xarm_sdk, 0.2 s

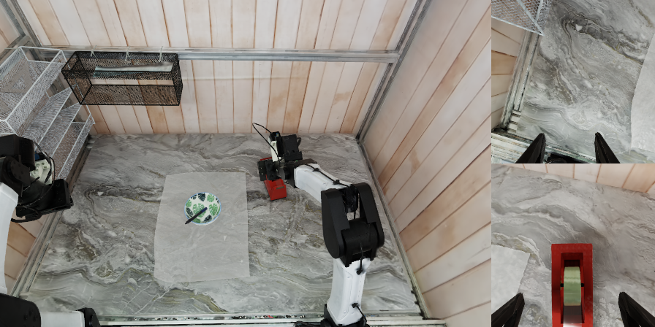R 508 -185 100, 66 16 -74, 24 -97 1, 93. L 273 391 241, 32 10 -94, 31 -95 0, 47. Camera -115 -61 877, 63 -2 -77, -2 -100 2
right.set_servo_cartesian([508.2, -184.5, 100.3, 179.6, -42.5, 14.0])
right.set_gripper_position(850)
left.set_servo_cartesian([273.1, 390.5, 241.0, -179.9, -19.6, 18.0])
left.set_gripper_position(434)

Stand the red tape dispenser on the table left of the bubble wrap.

right.set_servo_cartesian([508.8, -183.9, 100.2, 179.7, -42.5, 14.0])
left.set_servo_cartesian([280.8, 395.1, 255.7, -179.7, -23.7, 17.4])
left.set_gripper_position(443)
